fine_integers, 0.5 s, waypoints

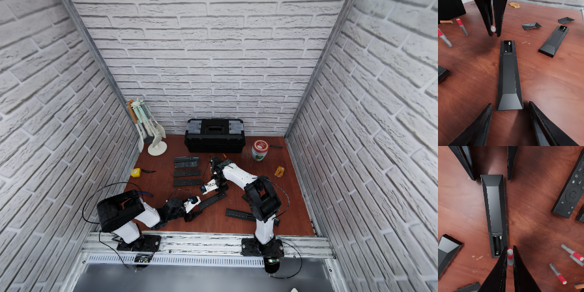R 271 -69 64, -6 25 -97, 88 48 7, 9. L 182 32 13, 40 -72 -56, -87 -49 1, 59. Camera -112 -102 932, 63 2 -77, 3 -100 -1
27099,-6899,6369,-14929,-25436,-2818,907,18235,3179,1326,20901,-12094,11056,5920

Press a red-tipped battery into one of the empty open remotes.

25526,-7749,5169,-14609,-25957,-1864,0,18835,3198,1526,20749,-11633,11838,5988
